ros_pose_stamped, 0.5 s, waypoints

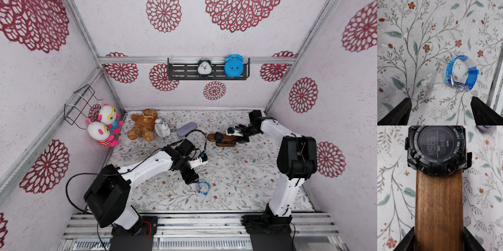R 444 -225 78, 23 51 -83, 96 -1 27, 51. L 209 30 82, -5 -48 -88, -92 -32 23, 74. Camera -58 59 799, 64 -1 -77, -1 -100 0
right_pose: {position: {x: 0.4435, y: -0.2254, z: 0.0776}, orientation: {x: -0.653, y: -0.697, z: -0.280, w: 0.095}}
right_gripper: {position: 0.0505}
left_pose: {position: {x: 0.2085, y: 0.0296, z: 0.0823}, orientation: {x: 0.803, y: -0.543, z: 0.115, w: 0.219}}
left_gripper: {position: 0.0738}

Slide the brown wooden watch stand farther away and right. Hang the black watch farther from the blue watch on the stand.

right_pose: {position: {x: 0.4426, y: -0.2262, z: 0.0758}, orientation: {x: -0.656, y: -0.697, z: -0.274, w: 0.095}}
right_gripper: {position: 0.0380}
left_pose: {position: {x: 0.1614, y: 0.0418, z: 0.0686}, orientation: {x: 0.676, y: -0.694, z: 0.171, w: 0.178}}
left_gripper: {position: 0.0741}
